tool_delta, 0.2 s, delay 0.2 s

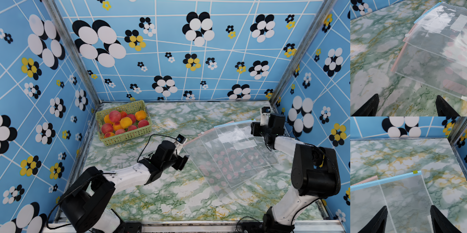R 434 787 584, 5 60 79, 100 -2 -5, 59. L 19 780 422, 51 58 63, 78 1 -63, 78. Camera 884, -1 77 64, 100 1 0

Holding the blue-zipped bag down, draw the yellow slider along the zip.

R508512568515471487480 L527612571470495523492
